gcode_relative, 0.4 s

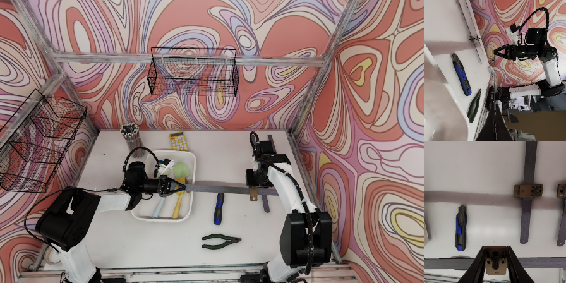R 339 -278 139, 21 9 -97, -2 -100 -10, 32. L 320 13 156, -1 -99 -10, -22 -10 97, 1. Camera -77 -74 910, 64 -4 -76, -3 -100 3

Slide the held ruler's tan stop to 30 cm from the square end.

T1 G91 G1 X0.0 Y0.1 Z0.3 A0.0 B0.0 C0.0 S25.5
T2 G91 G1 X0.0 Y0.7 Z1.6 A-0.3 B-0.6 C-0.2 S0.0
